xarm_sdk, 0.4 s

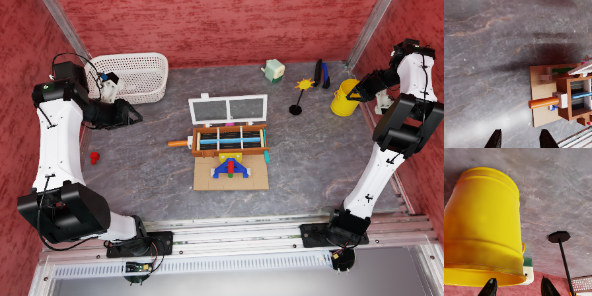R 456 -447 132, 34 33 -88, -68 74 1, 35. L 308 285 243, 37 -44 -82, -12 -90 42, 33. Camera -133 34 831, 49 0 -87, -5 -100 -2
right.set_servo_cartesian([455.6, -447.3, 131.9, 179.1, 28.4, -137.9])
right.set_gripper_position(338)
left.set_servo_cartesian([307.5, 285.3, 242.6, 152.7, -22.5, 3.4])
left.set_gripper_position(313)

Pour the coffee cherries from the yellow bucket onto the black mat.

right.set_servo_cartesian([461.2, -441.1, 116.9, 180.4, 27.8, -136.8])
left.set_servo_cartesian([307.8, 285.3, 242.7, 152.7, -22.6, 3.4])
left.set_gripper_position(319)
